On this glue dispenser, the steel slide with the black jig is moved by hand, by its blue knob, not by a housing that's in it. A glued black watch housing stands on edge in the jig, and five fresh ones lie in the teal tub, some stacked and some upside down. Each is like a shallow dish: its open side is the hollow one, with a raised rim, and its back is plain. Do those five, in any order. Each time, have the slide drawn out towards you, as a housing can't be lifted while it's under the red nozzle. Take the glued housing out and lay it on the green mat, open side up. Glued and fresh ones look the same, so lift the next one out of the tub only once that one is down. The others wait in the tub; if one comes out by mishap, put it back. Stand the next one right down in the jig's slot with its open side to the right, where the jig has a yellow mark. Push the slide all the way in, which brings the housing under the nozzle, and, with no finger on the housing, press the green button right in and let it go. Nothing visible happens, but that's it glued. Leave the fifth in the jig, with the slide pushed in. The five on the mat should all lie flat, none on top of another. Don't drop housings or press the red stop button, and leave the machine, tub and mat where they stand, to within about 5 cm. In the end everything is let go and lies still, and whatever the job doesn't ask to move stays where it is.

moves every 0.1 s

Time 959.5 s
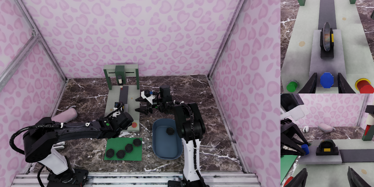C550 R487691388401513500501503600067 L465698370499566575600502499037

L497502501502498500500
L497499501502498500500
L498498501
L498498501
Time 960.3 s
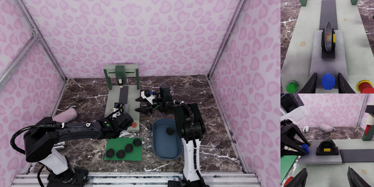C550 R487691388401513500501503600067 L464698370498565576600502501037

hold
hold
hold
L501500500500500500476
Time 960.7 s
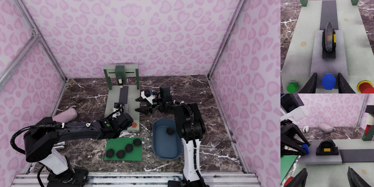C550 R487691388401513500501503600067 L464698370498565576600502501032

L503500500500500500476
L503500513500500500487
L501500527500500501495
L502500538500501500495
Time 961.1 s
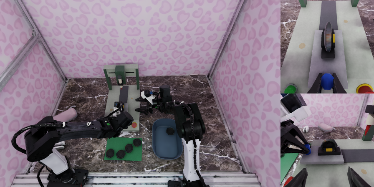C550 R487691388401513500501502600067 L465698373498564576600501502019

L503500544500501500495
L503500542500502501505
L503500538
L503500531
